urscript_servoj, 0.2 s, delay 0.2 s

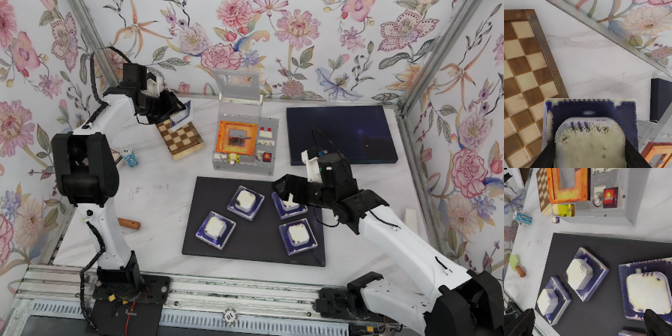R joints 29 63 41 -20 -19 34, 255 -102 160, 46 62 -64, 22 -77 -59, 93. L joints 3 116 97 -35 25 -26, 521 263 157, 57 -39 -72, 17 -81 56, 53. Camera -149 -29 865, 55 4 -83, 7 -100 1
servoj([0.5041, 1.1007, 0.7117, -0.3486, -0.3320, 0.5901]) # right
rq_move(2) # right
servoj([0.0540, 2.0175, 1.6887, -0.6033, 0.4309, -0.4531]) # left
rq_move(113) # left

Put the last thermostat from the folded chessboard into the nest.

servoj([0.4249, 1.3013, 0.8375, -0.0945, -0.5616, 0.7962]) # right
rq_move(0) # right
servoj([0.0301, 1.7770, 1.3952, -0.3551, 0.6442, -0.6827]) # left
rq_move(159) # left
